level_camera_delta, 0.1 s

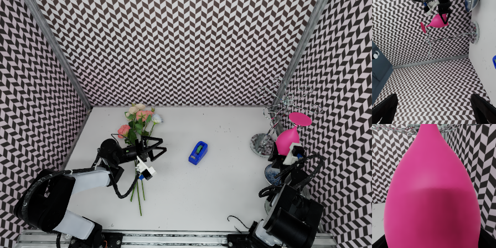R 395 678 442, 19 -8 98, 98 0 -19, 78. L -108 633 423, 97 -9 23, 4 97 24, 93. Camera 869, -1 77 64, 100 2 0

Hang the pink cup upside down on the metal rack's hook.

R496510495500499502494 L500500500500500500501
